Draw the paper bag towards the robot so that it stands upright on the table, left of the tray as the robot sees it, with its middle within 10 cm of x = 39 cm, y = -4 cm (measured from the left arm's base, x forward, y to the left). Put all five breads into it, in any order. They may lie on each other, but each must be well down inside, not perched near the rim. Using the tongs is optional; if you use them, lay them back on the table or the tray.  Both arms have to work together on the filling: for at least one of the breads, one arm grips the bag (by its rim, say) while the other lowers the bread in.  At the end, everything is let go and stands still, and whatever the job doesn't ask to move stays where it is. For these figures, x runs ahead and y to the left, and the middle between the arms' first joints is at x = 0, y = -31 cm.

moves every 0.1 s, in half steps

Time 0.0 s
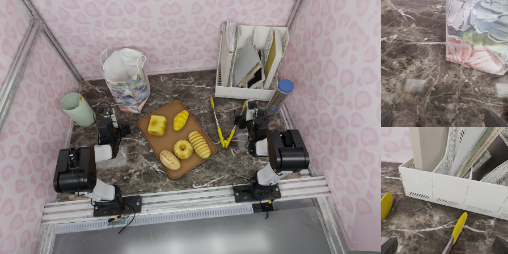C562 R564724397486524596599495515094 L405734386483553583598505517093

L508484505498504502500
L513468509498510502500
L529420520496522506500
L542372531495532508500
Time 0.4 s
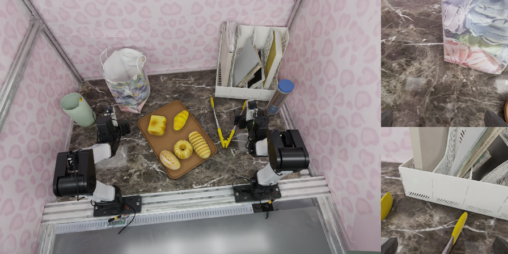C562 R564724397486524596599495515094 L406729388485554583599507513093

L554342530495538510488
L563346517487542511488
L568370501477544512483
L567384495471546514489
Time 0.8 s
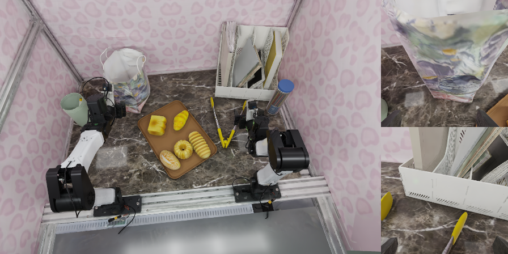C562 R564724397486524596599495515094 L413698396498550586599512495074

L570386499469550514483
L574388507469552514489
L581418538465560511481
L586446558459566509487
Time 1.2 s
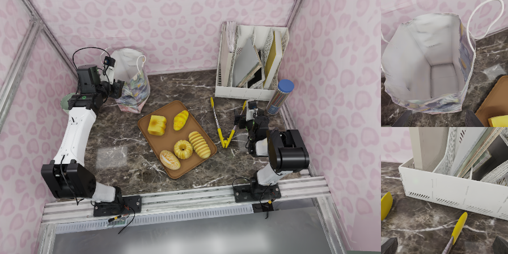C562 R564724397486524596599495515094 L423673405514555582594518471051

L579498572460566503488
L573534572460562499495
L559554538466550496500
L545546519474536494500
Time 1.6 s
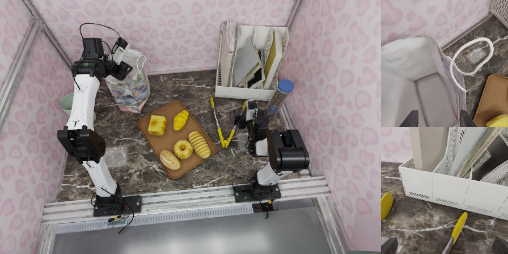C562 R564724397486524596599495515094 L431676421533566567583513446043

L531526488482524495500
L521502484490516495500
L515494483494510496500
L511498489496508496500
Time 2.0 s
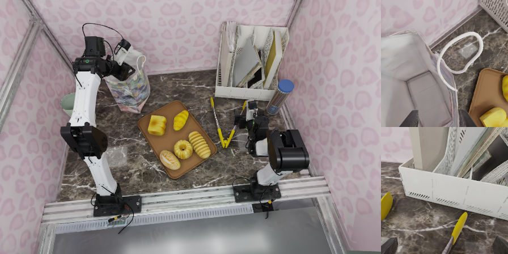C562 R564724397486524596599495515094 L433677420537569562580510441043

L511504493496506498500
L508504495496506498500
L506502496
L506502498
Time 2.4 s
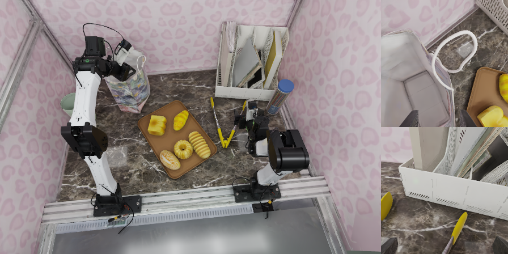C562 R564724397486524596599495515094 L434677419539569560579509439043

hold
hold
hold
hold
L501502490500510500500
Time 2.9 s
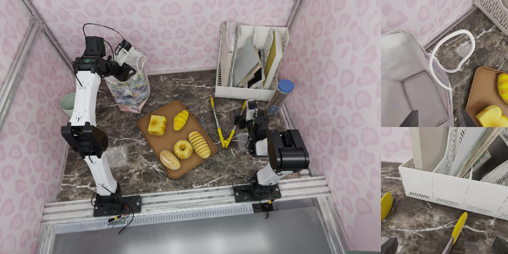C562 R564724397486524596599495515094 L434677419540570560578508438043

L502506478500522500500
L504526478496522504500
L505548484491518507500
L502562494487510511500
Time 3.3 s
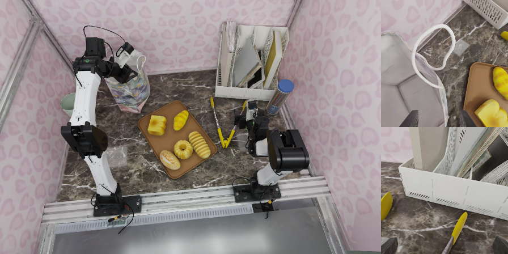C562 R564724397486524596599495515094 L436679417545570555571509431043

L502570498485504511500
L500560500487500509500
L498550500489498509500
L498530502493498508495
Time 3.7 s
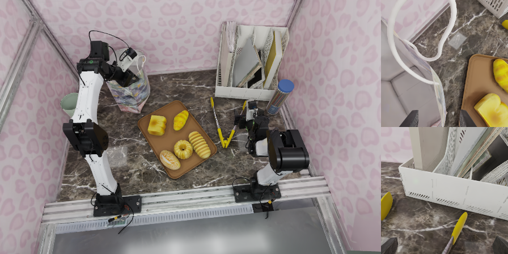C562 R564724397486524596599495515094 L436686417544575550570507429042

L496522502498498506495
L494518502498498506490
L496516502498498506490
L496512502500498506490
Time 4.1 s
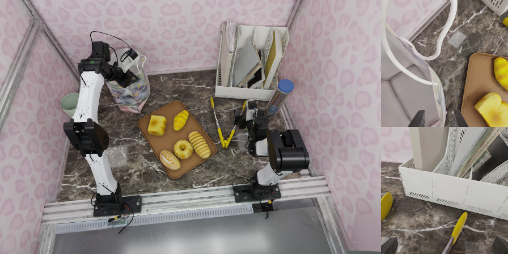C562 R564724397486524596599495515094 L436688417543575550570507429029

L496510502500498504490
L496510502500498504490
L498506500500498502490
L498498502502500502490
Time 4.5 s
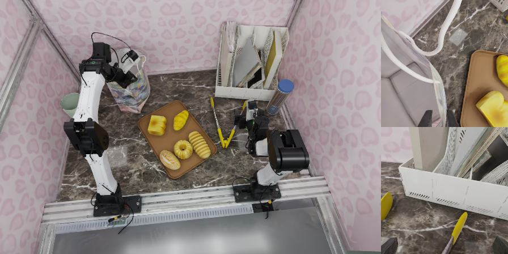C562 R564724397486524596599495515094 L436689417541577549570508429014

L500496500502500500492
L500494500500500500494
L500494498500500500495
L500488498500500500495
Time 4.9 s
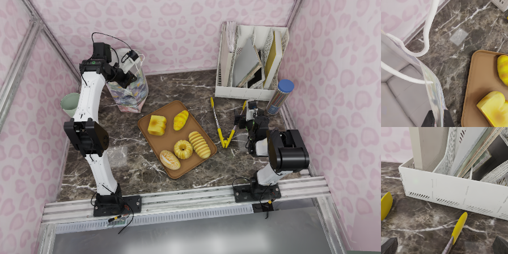C562 R564724397486524596599495515094 L436689417541577549570508429010

L500480498500500500495
L489468481500496500505
L478464466500490498500
L461478435498482498500
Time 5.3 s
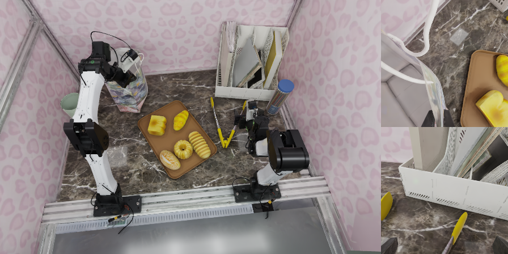C562 R564724397486524596599495515094 L435689415540577549571507430010

L448474410500476498500
L439462399506470498500
L437462405508466499500
L446470410510464501500
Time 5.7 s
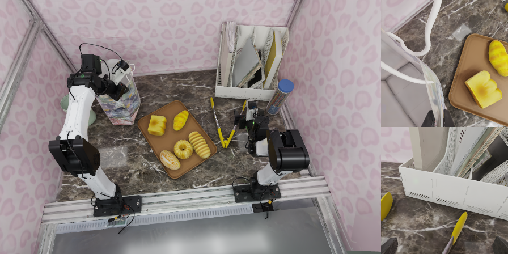C562 R564724397486524596599495515094 L428687397534579552579506439010

L454478412510464501500
L463482409508462501500
L467480407508460499500
L477482408508458499500
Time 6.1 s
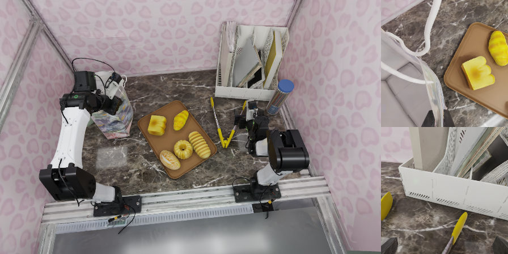C562 R564724397486524596599495515094 L424686380524578557587508452010

L484488411508458499500
L490504439506466498500
L495516466506476498500
L490518493504482498500
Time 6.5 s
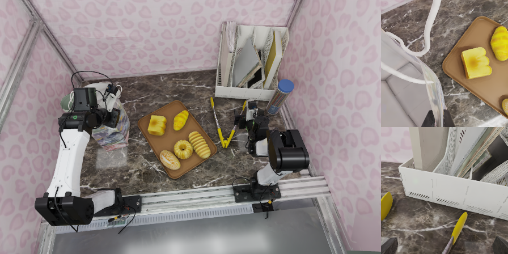C562 R564724397486524596599495515094 L423688369516578561593508464010

L490514505504488498500
L493498510506492498500
L495492510508494499500
L496492506506494500528
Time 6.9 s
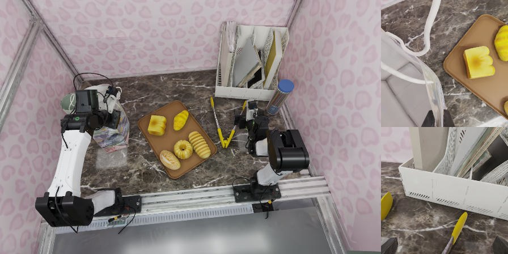C562 R564724397486524596599495515094 L423690370515578561594508467015

L496492504506496500528
L498492502504496498517
L498494502
L498494500
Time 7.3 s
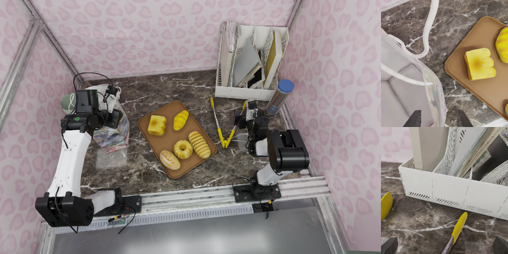C562 R564724397486524596599495515094 L423689370514577562594509468037

L498496500
hold
hold
hold
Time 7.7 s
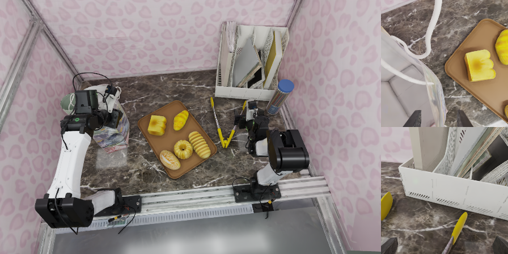C562 R564724397486524596599495515094 L423689370514576563595509469037

hold
L500488500
L500474500
L508438499498500504500
L518404499496498506500
L566430503479494513500
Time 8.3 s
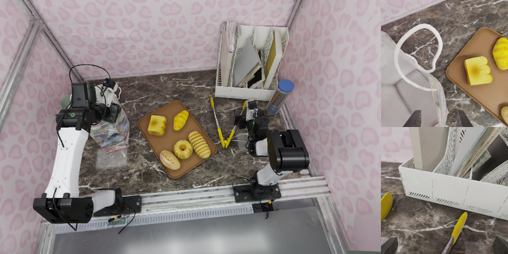C562 R564724397486524596599495515094 L425677372513574565594511469037

L608478498461488517500
L617568497445480518515
L590624499441470518515
L552656500445464514533
